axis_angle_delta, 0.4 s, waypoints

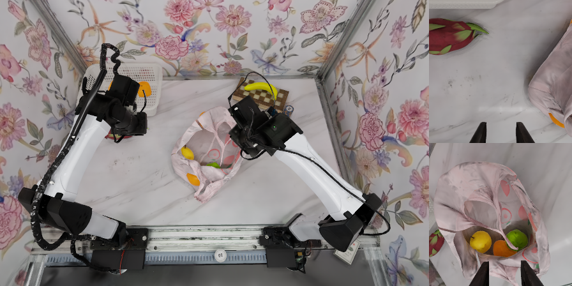R 270 -118 258, 43 17 -89, -58 -70 -42, 30. L 317 219 247, 32 1 -95, 2 -100 -1, 30. Camera -89 -37 931, 46 0 -89, -1 -100 -1

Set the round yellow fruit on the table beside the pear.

right position: 2.2 10.9 -1.6; rotation: -0.53 0.09 0.84 30.4; gripper: 3.0
left position: 0.1 -0.1 0.0; rotation: -0.36 -0.35 -0.86 0.4; gripper: 3.0
